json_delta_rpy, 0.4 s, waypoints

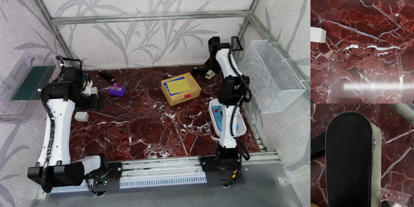R 524 -373 151, 31 -31 -90, -75 -67 -3, 36. L 222 304 268, 38 0 -92, -1 -100 -1, 93. Camera -199 32 872, 57 -2 -82, -6 -100 -2

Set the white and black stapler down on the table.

{"right": {"position": {"x": -1.9, "y": -23.7, "z": -75.3}, "rotation": {"roll": -0.9, "pitch": -0.3, "yaw": 1.6}, "grip": 0.00}, "left": {"position": {"x": -0.1, "y": 0.0, "z": -0.1}}}
